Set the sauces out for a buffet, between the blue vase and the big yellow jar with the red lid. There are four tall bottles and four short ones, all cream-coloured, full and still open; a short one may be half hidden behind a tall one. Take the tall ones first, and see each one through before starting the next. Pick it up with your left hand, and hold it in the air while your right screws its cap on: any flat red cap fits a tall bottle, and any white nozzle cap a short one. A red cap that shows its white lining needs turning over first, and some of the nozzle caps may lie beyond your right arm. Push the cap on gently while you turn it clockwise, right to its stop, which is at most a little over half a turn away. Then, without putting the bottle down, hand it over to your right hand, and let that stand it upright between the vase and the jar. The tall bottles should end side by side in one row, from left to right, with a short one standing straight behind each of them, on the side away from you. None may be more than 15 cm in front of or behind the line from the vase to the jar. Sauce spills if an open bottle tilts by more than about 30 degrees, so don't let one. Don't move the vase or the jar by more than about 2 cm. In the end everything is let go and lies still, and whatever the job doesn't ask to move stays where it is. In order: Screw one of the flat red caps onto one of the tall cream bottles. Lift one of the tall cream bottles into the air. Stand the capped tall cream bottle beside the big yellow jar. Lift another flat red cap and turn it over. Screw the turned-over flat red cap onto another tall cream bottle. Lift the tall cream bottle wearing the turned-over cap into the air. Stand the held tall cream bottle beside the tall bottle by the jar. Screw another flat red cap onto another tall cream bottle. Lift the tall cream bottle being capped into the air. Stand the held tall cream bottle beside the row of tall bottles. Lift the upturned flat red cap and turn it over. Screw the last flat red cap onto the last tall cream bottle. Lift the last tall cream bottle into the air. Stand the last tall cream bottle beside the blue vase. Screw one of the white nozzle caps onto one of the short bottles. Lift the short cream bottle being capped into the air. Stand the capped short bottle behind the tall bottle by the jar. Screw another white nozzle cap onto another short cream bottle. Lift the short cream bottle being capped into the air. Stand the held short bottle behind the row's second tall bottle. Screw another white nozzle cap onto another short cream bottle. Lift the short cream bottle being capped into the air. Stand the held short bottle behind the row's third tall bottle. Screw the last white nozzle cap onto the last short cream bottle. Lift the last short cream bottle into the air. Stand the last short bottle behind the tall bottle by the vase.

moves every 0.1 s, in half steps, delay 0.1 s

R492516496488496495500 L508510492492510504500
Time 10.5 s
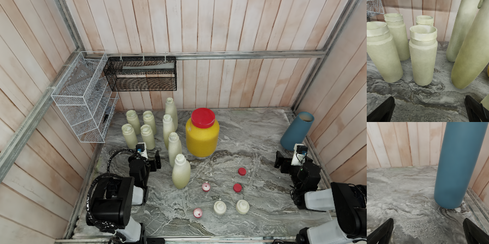C549 R610697372513523596599499487094 L447700379501527596600495500093

R482532495476492491500 L515520481486518509500
R464536494463482482500 L520520463481532517500
R446526499457472476500 L521512447481542521500
R430512501452464468500 L523504435483548521500
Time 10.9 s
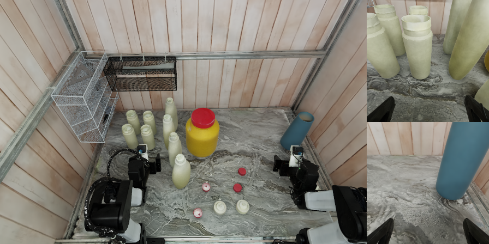C549 R607702370510535593599493492094 L448703376507533594600499493093

R424512498448458466500 L529508429481554521500
R421518486440454463500 L536514420481556517500
R423524476434452461500 L540518414481556515500
R422524464430448459492 L544518410482556509500
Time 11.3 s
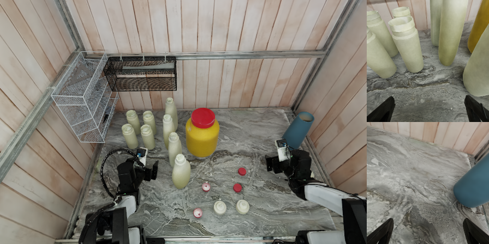C549 R594700373497556583595476520094 L449699366525539589595509470093

R424520456428444459492 L544518406482556505500
R425524446424440458483 L549516402484554499494
R429528437420438456487 L555510399486552495494
R428534427416432456481 L569494403493554488492
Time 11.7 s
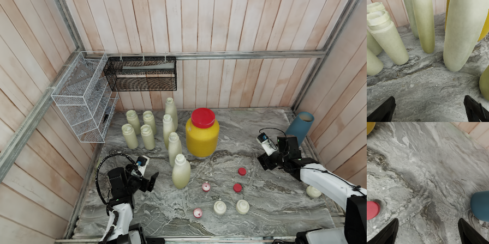C549 R582698372489576564581470550077 L452700355539544581587510452090

R430534421414430456487 L577484404499554482495
R430544427418428458488 L588482420501554480500
R431552431420428460494 L593482433503552478500
R445564443432442467500 L586492452501542482500
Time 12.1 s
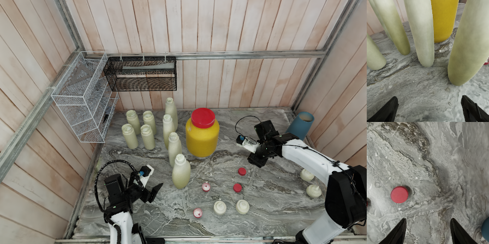C549 R566703369491596526548481586056 L462697343560540569573507432084

R458568452447454475500 L576504464497534484500
R484554455461472482500 L553508475495522488500
R498536460473484487500 L533502486498514490500
R503514470482490493500 L516498493498506492500
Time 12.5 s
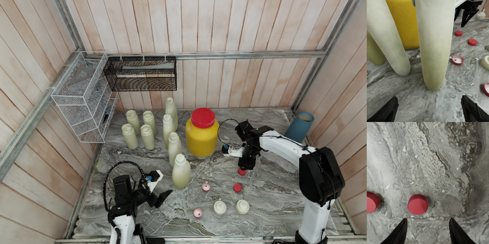C549 R560712366497600507531494595056 L471699339571538560563503423084

R503504476488494495500 L512498495498504494500
R503502478488496497500 L508498494498504494500
R501502478488496497500 L508498494498504494500
R501502478488496497500 L508498494498504496500
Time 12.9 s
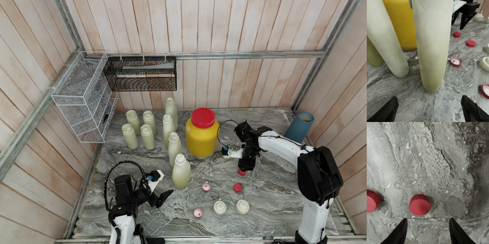C549 R560713365498600506529495595056 L472699339572538559563503422084

R501502478488498497500 L508500494498504496500
R501502480490498496500 L506500496
R501502484492498498500 L506500496
R499502488 L504500496
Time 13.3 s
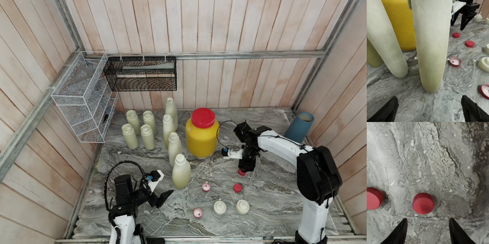C549 R561713363500600502528498596056 L472699338572537558562501422084

R500500494 L504498498
hold
hold
hold
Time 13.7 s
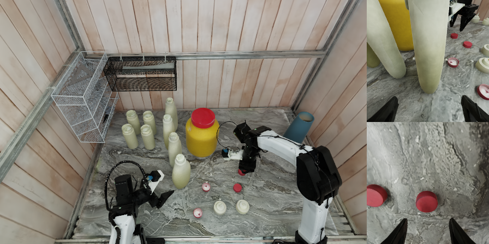C549 R561713362500600500528499596056 L473698338573537557561500421084

hold
hold
hold
hold
hold
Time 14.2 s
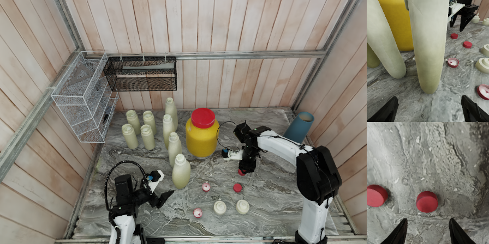C549 R561713362500600500528500596056 L473698338573537557561501421084

R498502504 L500494510506498498500
R498504504 L503486520510496496500
R498510504 L514482531516496493500
R498516504 L520478539520494491500
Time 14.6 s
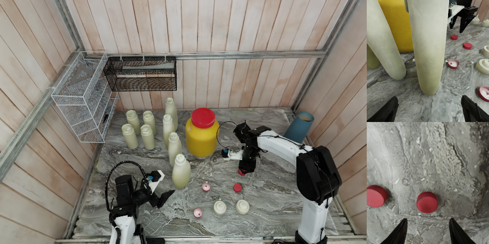C549 R561713362500600500528500596056 L474698339575533558561501421084

R498522502 L524480543521494489500
R498526500 L522476547523490489500
R500530496 L521466553527490487500
R502534492 L519454557531488486500
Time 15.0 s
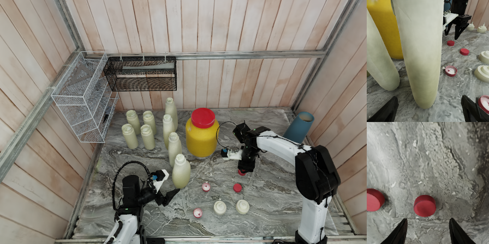C549 R560715363499600501528499596056 L480699341578528556559499419084

R502536492 L519448561533488486500
R502536492 L519444559535488486500
R502534494 L518454551533488486500
R504534492 L518466545527488487500
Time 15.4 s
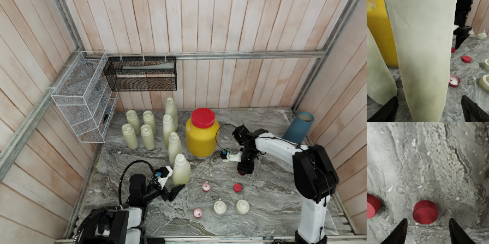C549 R560719363499600501528499596056 L486699346580520557558499419084

R504530492 L516476535521490489500
R504528492 L511478529520490491500
R504522492 L505478526518490493500
R504520492 L501484522514490495500
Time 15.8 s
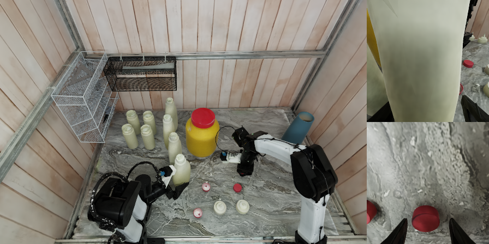C549 R560721363499600501528499596056 L489701348580516557558498419084

R504516492 L497482520512490497500
R504514492 L495484518510490498500
R506514490 L493484516508492500500
R506514490 L493488516508492500500
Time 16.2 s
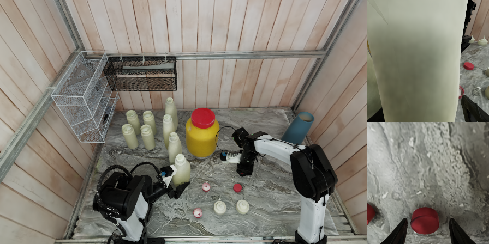C549 R560722363499600502528499596056 L490700348581514558558498419084

R504512492 L493490514506492500500
R502506496 L493492516506492500500
L493492514506492500500
L494494510504494500500
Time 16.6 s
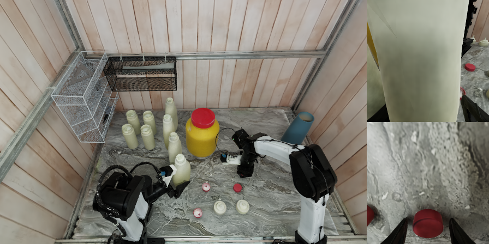C549 R560723362499600501528500596056 L490700349580513559560500420084

L496496508
L498498504
hold
hold
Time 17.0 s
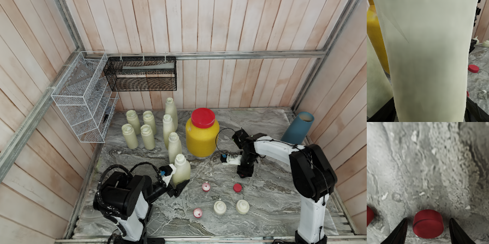C549 R560723362499600501528500596056 L489699350578512561561501421084

hold
R500500500500500500460 L500500502500502500460
R500500500500500500460 L500500500500502500460
R502500500500500500463 L502500500500502500460
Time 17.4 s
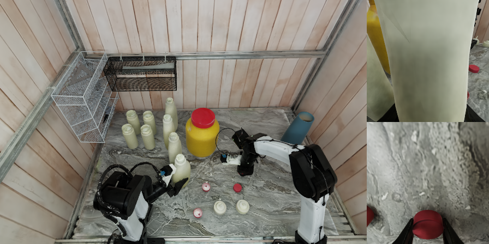C549 R560723362499600501528499596038 L489699350578512561562501421057

R502500498500500500463 L504500498500502500460
R500498500500500500463 L504500498500502500460
R500498500 L502500500500502500460
L500500500500500500460
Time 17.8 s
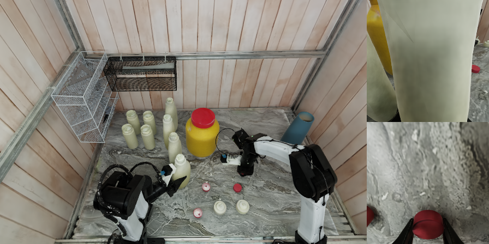C549 R560724362499600500528500596038 L489699350578512561562501421044

L500500500500500500460
R502488496498500498490 L502502498496502500490
R506480490496500498490 L500504498490500500490
R505454488494500496490 L502486498488500499490
R507430486494500496490 L504472498488500497490
R502404498500500500490 L504440498498500494490
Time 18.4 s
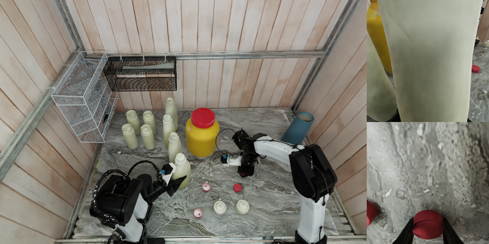C549 R561723360501600497528502596038 L489699350578515561562498422044

R498392506 L508408506510502490490
R498402508508500504490 L511392512521502489490
R498420508508500504490 L513376517535504486490
R500446500 L513376523541504488490
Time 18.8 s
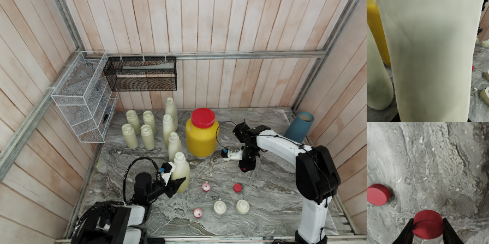C549 R560712362500600499527501596038 L488699348577523560563489423044

R500462500 L513376525547504488490
R500466502 L513376525549504488490
R498468504506500502490 L513376525551504488490
R498468506506500502490 L513376525551504488490
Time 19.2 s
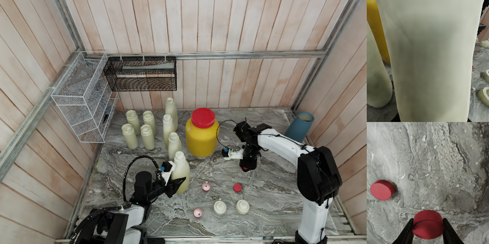C549 R561710361501600497527502596038 L488699348576525559563486424044

R496468508508500502490 L513376523551504488490
R498470508508500502490 L513378523553504485490
R500478506506500502490 L511380523553504487490
R502490502 L509390522551504488490
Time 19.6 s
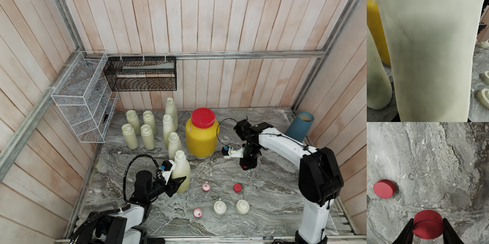C549 R560706362499600500527500596038 L489696349577524559563486424044

L507400518550502490490
R502504500 L507416512544502490490
R502504502 L504430506538502492490
R502504502 L504438504534502492490
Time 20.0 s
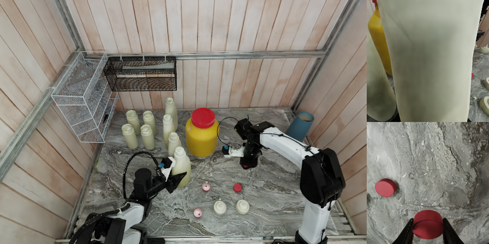C549 R560706362499600501527500596038 L489691351577518561563491423044

R502504502 L504444504530502493490
R502504502 L502448506528502493490
R502504502 L502452506526500495490
R502504502 L500454506526500495490
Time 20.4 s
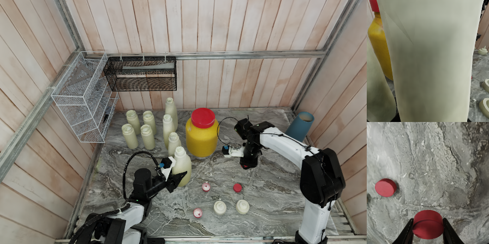C549 R560706362499600501527500596038 L490689350579516560561493421044

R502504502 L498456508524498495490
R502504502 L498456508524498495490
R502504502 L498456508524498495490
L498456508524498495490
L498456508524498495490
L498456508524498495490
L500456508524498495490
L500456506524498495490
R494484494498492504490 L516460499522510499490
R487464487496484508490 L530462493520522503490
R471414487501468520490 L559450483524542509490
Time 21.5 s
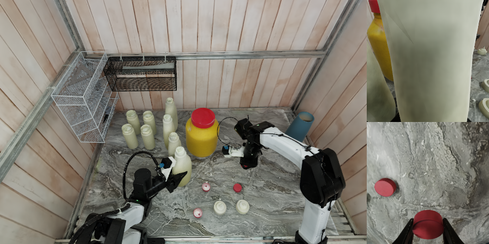C549 R560705362500600501525499597038 L490689350579516559560494420044

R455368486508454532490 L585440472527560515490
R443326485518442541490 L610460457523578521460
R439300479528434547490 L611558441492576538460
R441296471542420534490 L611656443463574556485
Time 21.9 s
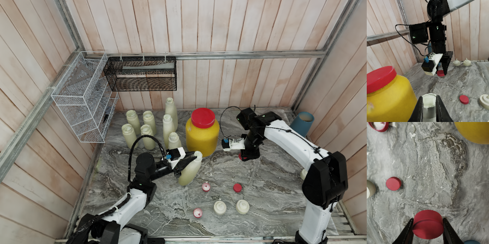C549 R554683365484598509504491600038 L507658348595496530530532410000

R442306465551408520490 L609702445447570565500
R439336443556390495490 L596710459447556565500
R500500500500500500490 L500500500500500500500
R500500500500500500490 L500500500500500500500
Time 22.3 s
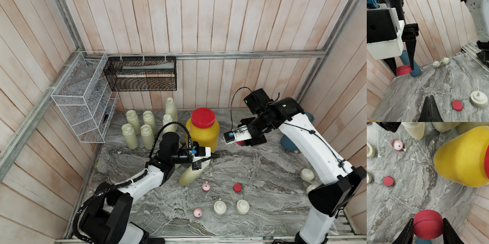C549 R545659362471593524469468589038 L526661347600508502498541409000

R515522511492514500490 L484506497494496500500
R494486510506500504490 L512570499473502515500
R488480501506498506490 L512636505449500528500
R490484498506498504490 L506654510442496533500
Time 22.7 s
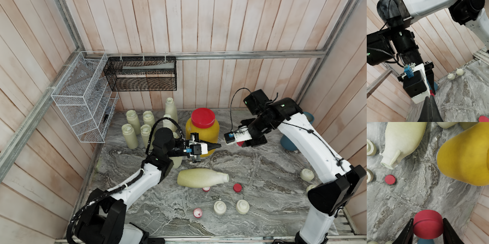C549 R548662364474594521473472592038 L524642346600493501505561421000

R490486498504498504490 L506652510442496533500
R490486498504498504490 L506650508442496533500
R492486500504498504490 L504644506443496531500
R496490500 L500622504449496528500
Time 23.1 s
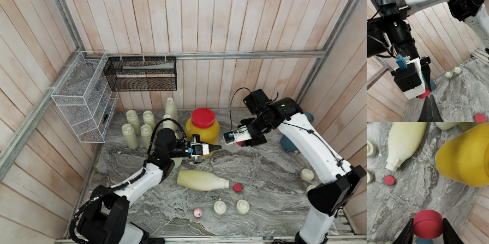C549 R547661364473594522472470591038 L525650347600497501502555417000

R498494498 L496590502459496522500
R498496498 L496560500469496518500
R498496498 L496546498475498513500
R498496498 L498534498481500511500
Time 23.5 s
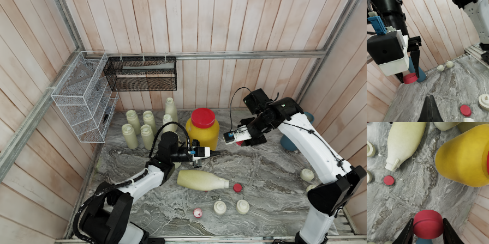C549 R547661364473594522472470591038 L525658347600503503501546411000

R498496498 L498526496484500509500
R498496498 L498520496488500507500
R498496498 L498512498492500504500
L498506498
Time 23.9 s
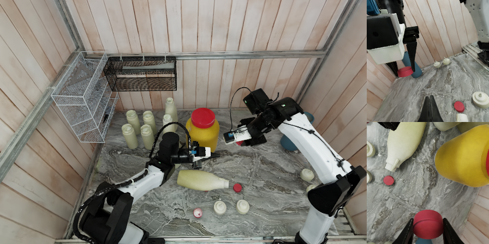C549 R547661364473593523472470591038 L524661347600507503500540408000

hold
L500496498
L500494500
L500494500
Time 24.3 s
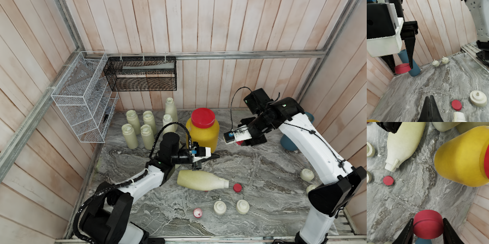C549 R547660363472593523472469591038 L524662347600508503500539408000

R504502502498502500490 L500512500490498506514
R508504504496504500490 L502528500479496513507
R519504513496510500490 L506548496463492526514
R529504523494514500490 L510556494454490536508
R538504532492520502490 L512558489450488546521
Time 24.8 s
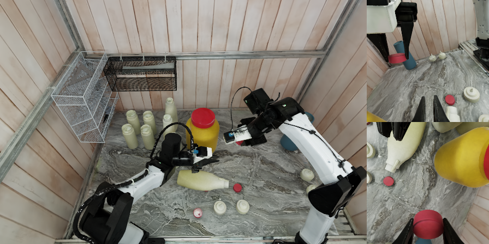C549 R547660364472593523473469591038 L524668346599517504499527404013

R544504538490522502490 L510556490450486552515
R542516540486522501490 L505566486451486560522
R540524538484522499490 L501580482449486569515
R542526536484522499490 L493590478454490578523
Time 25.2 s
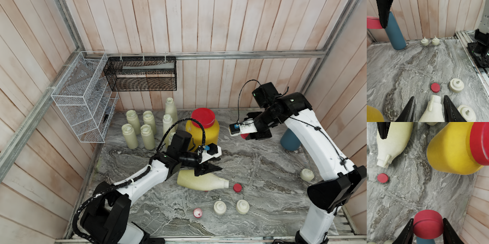C549 R553657369472592527482468593038 L527674345592540503501505400040

R544522534486522501490 L487592475458492584515
R546520534488520501490 L479588471466500592522
R544520534488520501490 L470586467473504595515
R544520536490518498490 L462584464481514601510
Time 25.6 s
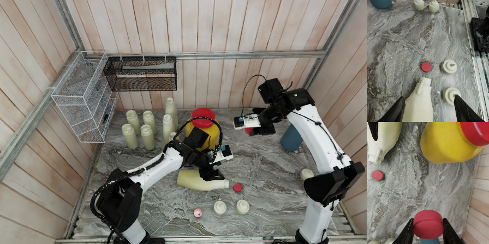C549 R559658376473592528492469595038 L529687342565575493505486401073

R544522536490516498490 L454582460487522605500
R544524534490516498490 L450582458491532607500
R546524534492514496490 L448582458493540608500
R544524534494512494490 L450588460495546600500
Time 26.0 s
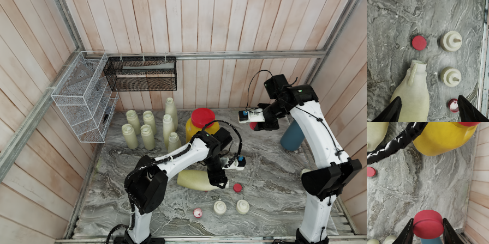C549 R565657381475592530498469595038 L529699338522596484498484401075

R544522534494510494490 L456592462497548594500
R539522530496508492490 L462586466497540572500
R539524526496506492490 L468576469497532556500
R531526517494504492490 L459562470492518542500
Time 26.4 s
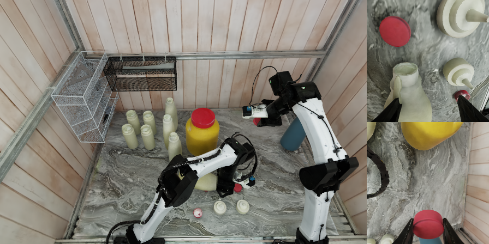C549 R569657385476591532502467594038 L530710335488598488482486403075

R527524515494504492490 L455560470486510537500
R523524513494504492490 L455554472483504531500
R520526509492504492490 L455552470481502529500
R520528507492504492490 L455552470481502529500
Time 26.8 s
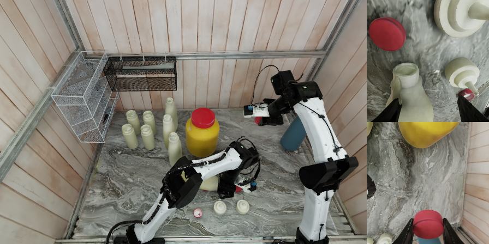C549 R570657386476591533501466594038 L531711335484598491478488403075

R520528509492504492490 L455550470481500529500
R520528509492504492490 L455550470481500529500
R518524507492504494490 L455550470481500529500
R512514503496504494490 L455550470481500529500
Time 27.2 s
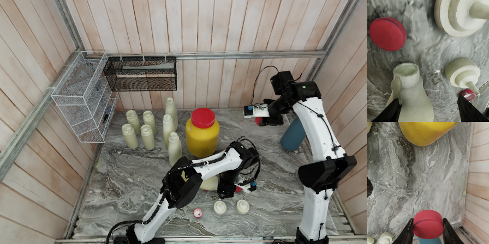C549 R571659387478592531502468595038 L530711335484598491478488403075

R506502500 L454550468481500529500
R502496498 L454550466479498529500
R498496498 L454550462477498529500
R498496498 L450544460477498529500
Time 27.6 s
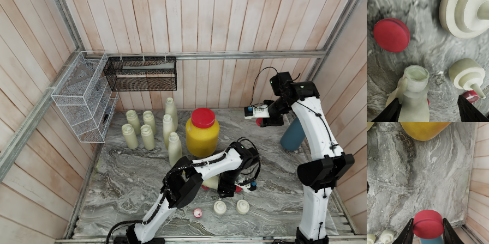C549 R573661387480593530502470595038 L531713336484598493477489403075

R498496498 L450540464477498529500
R498496498 L450538464479498529500
R498496498 L450538464479498529500
R498496498 L450538464479498529500
R500496498 L448538464479498529500
R500496498 L448538464479498529500
R500496498 L448538464479498529500
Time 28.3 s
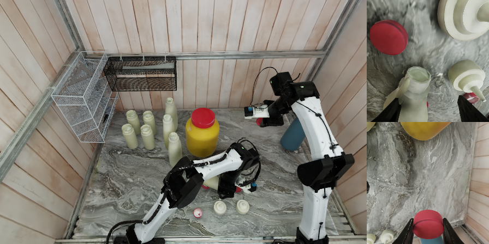C549 R573661387481594530502470595038 L531713336484598493477489403075

R500494500 L448538464479498529500
R500492500 L448538464479498529500
R500492502 L448538464479498529500
R498494502 L450536464479498529500
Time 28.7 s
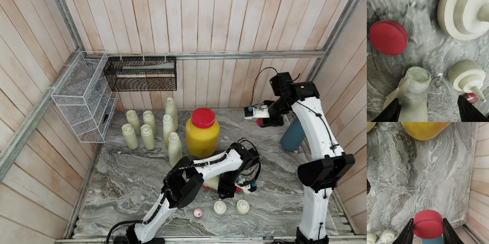C549 R573661387481594530502470595038 L531713336484598493477489403075

R498496502 L448536464479498529500
L450536464479498529500
L450536464479498529500
L448532464477498529500
L446528465477498531500
L446518467479500531500
L448508468479504531500
L449498474483510529500
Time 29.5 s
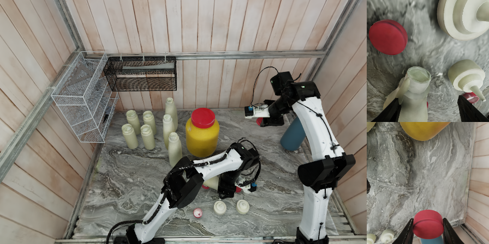C549 R573660387480593531503469595038 L531713336483598492476488404075

L451488480487514527500
L453482488493522524500
L458478494499526520500
L462478496501528516500
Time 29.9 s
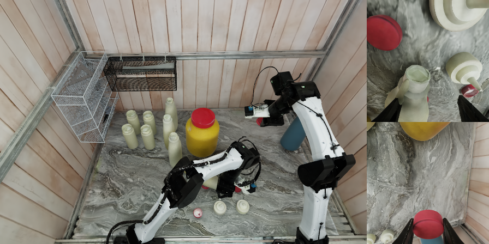C549 R573660387480593531503469595038 L529711336479598493469487406075

L464476498505528514500
L466476496503522512500
L468474494502516510500
L474478493500510508500
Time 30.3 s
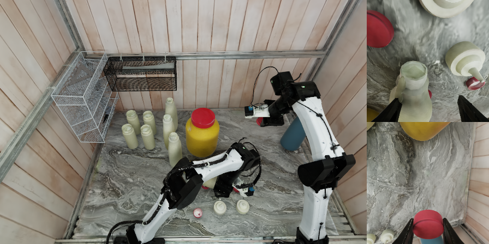C549 R573660387480593531503469595038 L527710336476597498459488410075

L478480491500506506500
L484480491500504506500
L484482493498502506500
L486482493
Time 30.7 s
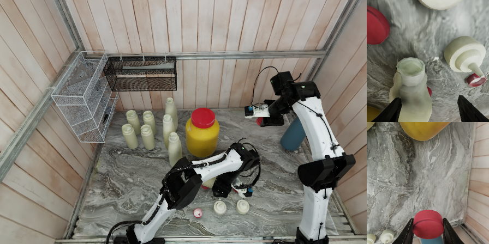C549 R573660387480593531503469595038 L526710336475597499458488410075

L486482493
L488482493
L492486494
L498492498
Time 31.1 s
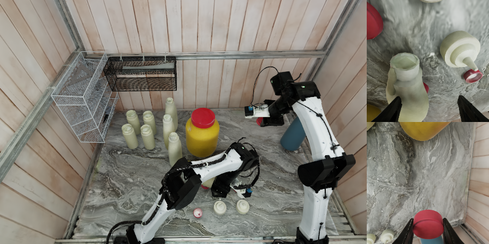C549 R573660387480593531503469595038 L524708335473596498457486411075

L504498502
L506500502
L504502502
L502504502
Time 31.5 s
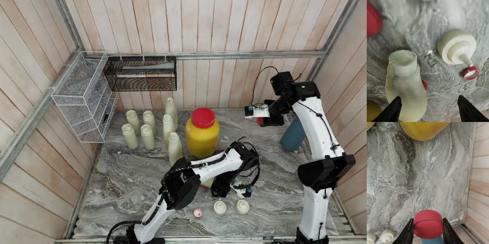C549 R573660387480593531503469595038 L524707335473596498457486411075

L502504502
L502504502
L502504502
L502504502
L502504502
L502504502
L502504502
L502504502
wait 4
L512504507502506490500
L527504513501512480500
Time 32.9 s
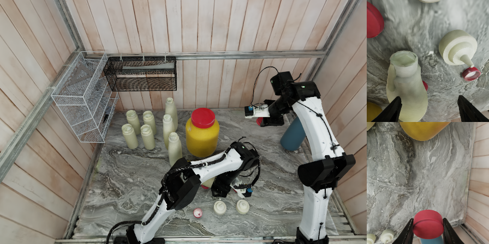C549 R573660387480593531503469595038 L525707336474597499457487411075

L541504526502520464500
L550500534502526450500
L540508532502522452500
L532518531502516458500
